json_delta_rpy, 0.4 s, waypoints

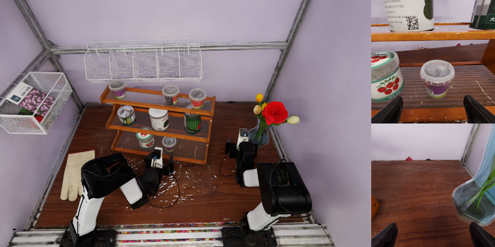R 383 -331 105, 93 -16 -34, -15 -99 7, 92. L 336 33 87, 97 -22 -10, -22 -98 -2, 82. Camera -143 -65 871, 65 -1 -76, -2 -100 0

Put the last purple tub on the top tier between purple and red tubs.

{"right": {"position": {"x": 0.0, "y": -0.1, "z": 0.2}}, "left": {"position": {"x": -7.1, "y": -8.3, "z": -18.7}, "rotation": {"roll": -0.5, "pitch": 1.1, "yaw": 1.5}, "grip": 0.90}}
